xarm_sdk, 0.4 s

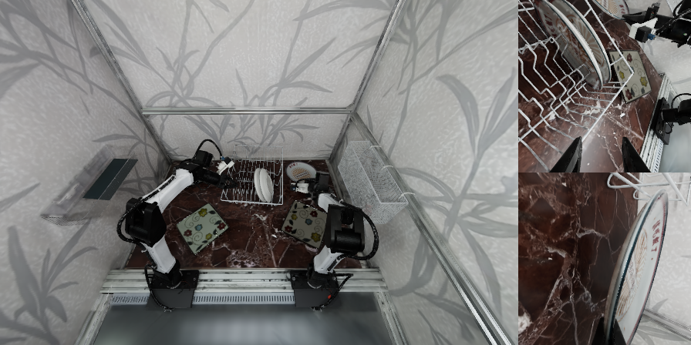R 450 -332 114, 78 11 -62, 63 -3 78, 4. L 368 56 222, 7 -81 -58, -62 -49 62, 34. Camera -127 -72 905, 64 1 -77, 0 -100 -1
right.set_servo_cartesian([450.2, -331.9, 114.3, 128.7, -5.1, 93.7])
right.set_gripper_position(34)
left.set_servo_cartesian([368.1, 56.1, 222.0, 133.0, -32.4, -21.6])
left.set_gripper_position(308)

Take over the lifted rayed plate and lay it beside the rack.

right.set_servo_cartesian([511.5, -384.1, 93.5, 120.9, -0.4, 82.5])
right.set_gripper_position(0)
left.set_servo_cartesian([405.6, 29.2, 220.0, 126.0, -22.4, -8.7])
left.set_gripper_position(311)
